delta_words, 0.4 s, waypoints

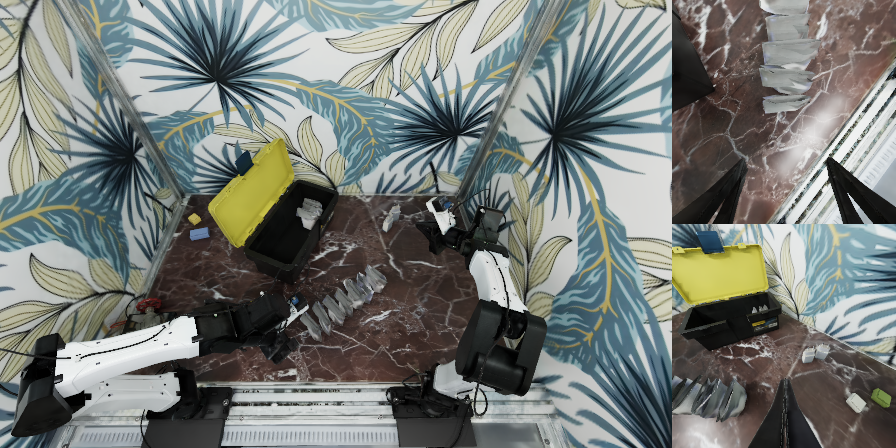R 240 659 520, -62 38 68, 74 0 67, 0. L -123 758 255, 36 89 29, 63 0 -77, 82. Camera 894, 0 78 62, 100 0 0

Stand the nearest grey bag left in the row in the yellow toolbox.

R right 0 tipaway 0 L right 39 down 41 away 22 tipaway 0 open 1
